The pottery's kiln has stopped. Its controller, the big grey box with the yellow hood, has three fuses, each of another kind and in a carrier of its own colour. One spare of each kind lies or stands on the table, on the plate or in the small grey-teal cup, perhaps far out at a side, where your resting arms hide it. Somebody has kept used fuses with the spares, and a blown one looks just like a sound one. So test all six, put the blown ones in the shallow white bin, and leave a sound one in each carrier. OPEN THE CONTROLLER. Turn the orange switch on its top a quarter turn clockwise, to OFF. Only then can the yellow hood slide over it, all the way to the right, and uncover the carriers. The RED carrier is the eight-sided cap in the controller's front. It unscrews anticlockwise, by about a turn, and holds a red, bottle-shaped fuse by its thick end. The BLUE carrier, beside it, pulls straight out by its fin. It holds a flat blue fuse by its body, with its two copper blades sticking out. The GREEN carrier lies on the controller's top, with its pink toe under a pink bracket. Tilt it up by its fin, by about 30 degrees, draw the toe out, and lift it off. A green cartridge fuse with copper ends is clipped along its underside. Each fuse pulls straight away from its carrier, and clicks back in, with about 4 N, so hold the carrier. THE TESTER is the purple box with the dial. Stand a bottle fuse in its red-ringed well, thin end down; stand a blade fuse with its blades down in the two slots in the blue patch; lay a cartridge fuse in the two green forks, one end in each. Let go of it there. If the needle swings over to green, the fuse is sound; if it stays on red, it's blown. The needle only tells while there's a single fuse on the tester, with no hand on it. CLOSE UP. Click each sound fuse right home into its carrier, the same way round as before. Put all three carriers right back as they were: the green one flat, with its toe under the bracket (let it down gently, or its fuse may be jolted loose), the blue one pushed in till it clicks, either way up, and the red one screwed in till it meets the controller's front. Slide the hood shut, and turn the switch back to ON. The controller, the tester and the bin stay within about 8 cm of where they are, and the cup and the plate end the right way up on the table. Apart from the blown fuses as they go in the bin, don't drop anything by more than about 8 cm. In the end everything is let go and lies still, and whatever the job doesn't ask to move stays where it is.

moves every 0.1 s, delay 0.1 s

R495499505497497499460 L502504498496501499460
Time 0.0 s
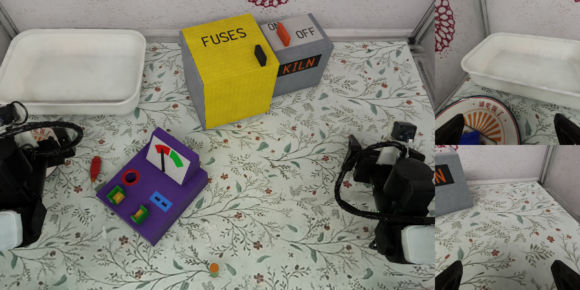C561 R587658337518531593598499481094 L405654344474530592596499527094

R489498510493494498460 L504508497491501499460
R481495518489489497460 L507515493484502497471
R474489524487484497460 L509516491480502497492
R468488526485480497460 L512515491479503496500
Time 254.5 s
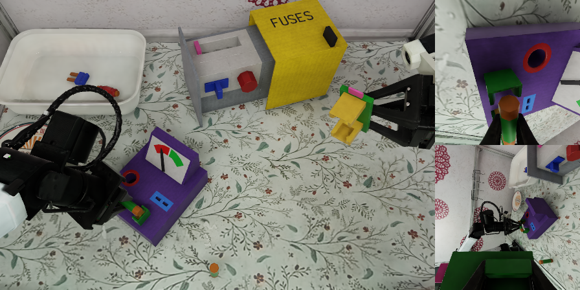C561 R550599317409529529534593513040 L457655302533593516556467576016

hold
L500503500499500500490
L499509500497500501490
L499509500496500501490
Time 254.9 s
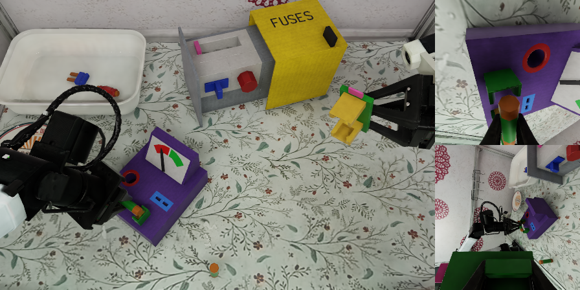C561 R550599317409529529534593513040 L457655302533593516555467576016

L499508500497500501490
L499505500
L500503500
L499505500
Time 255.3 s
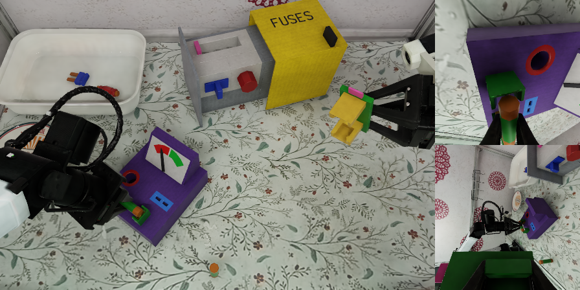C561 R550599317409529529534593513040 L457656302533593515556468577016

L499507501500500500490
L500509500501500500490
L500509501502500499490
L500506501
L500502502
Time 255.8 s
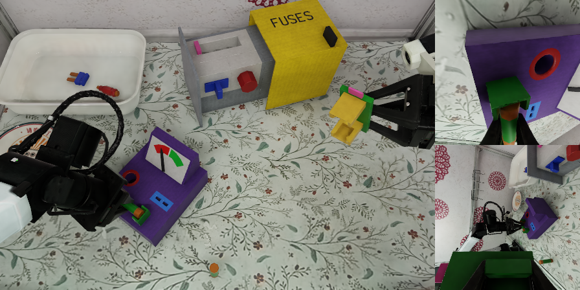C561 R550599317409529529534593513040 L457658302533593516555467577016

L500499502501500499527
L500498501501500500527
L500498500500500500522
hold
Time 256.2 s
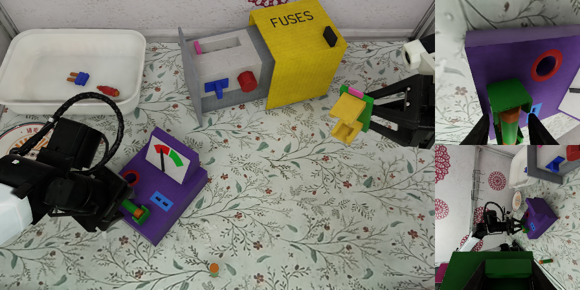C561 R550599317409529529534593513040 L457659302533593516555467576041

L497491499
L495484498
L494477497
L492473497
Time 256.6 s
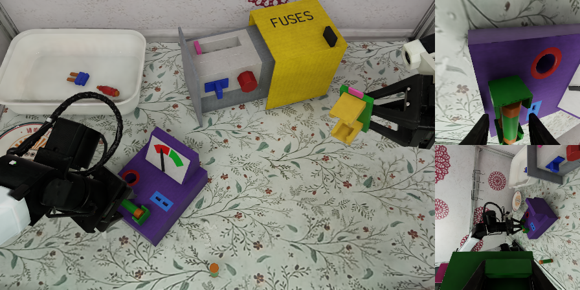C561 R550599317409529529534593513040 L457657302533593517555467576041

L494480497
L496489497
L498495497
L499496499
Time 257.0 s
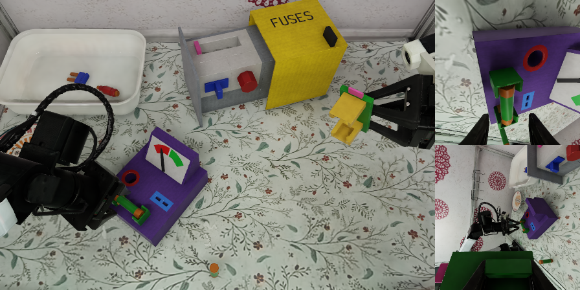C561 R550599317409529529534593513040 L455652301533593518555466576041

L499495500
L499495501
L499496502
L500498501
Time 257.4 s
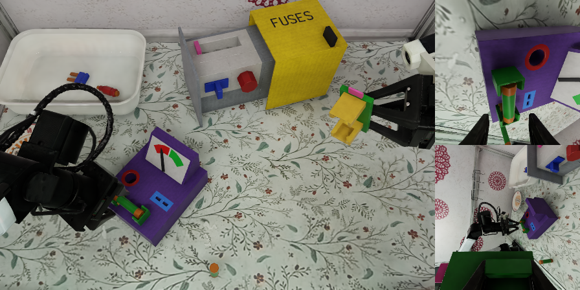C561 R550599317409529529534593513040 L455652301532593517555466576041

hold
hold
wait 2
L503502500497501501500
L504504500494501503500
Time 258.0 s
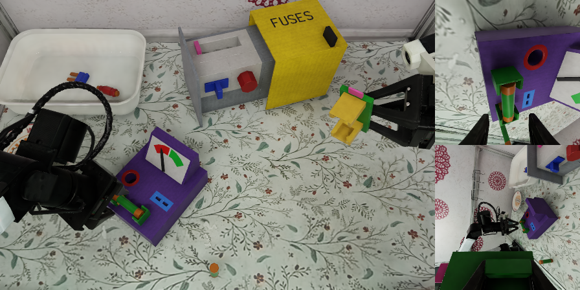C561 R550599317409529529534593513040 L455651301533593517556467576041

L505509500491501505500
L505513499489501507500
L505517497489501507500
L504519497491500507500
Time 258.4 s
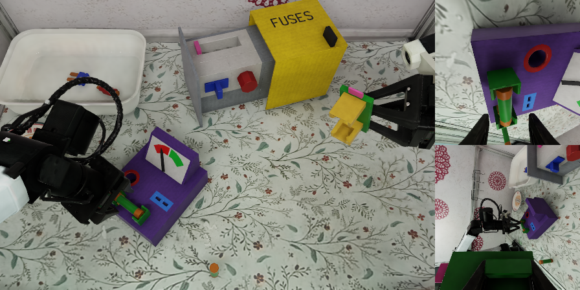C561 R550599317409529529534593513040 L457653302530595508558475577041

L502518497494499505489
L501516497497499504489
L500511499499499503493
L500509499499499503500
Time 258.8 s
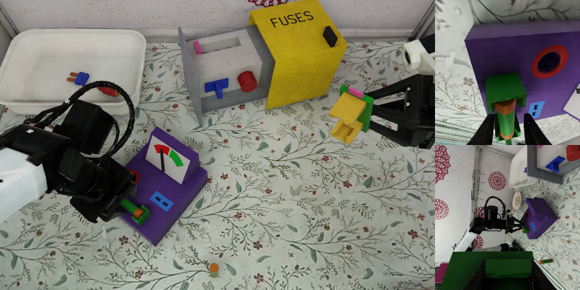C561 R550599317409529529534593513040 L458657302528596502559481578031

L499509497499499503500
L498509496499499503500
L498508497499499503500
L498508496499499503500
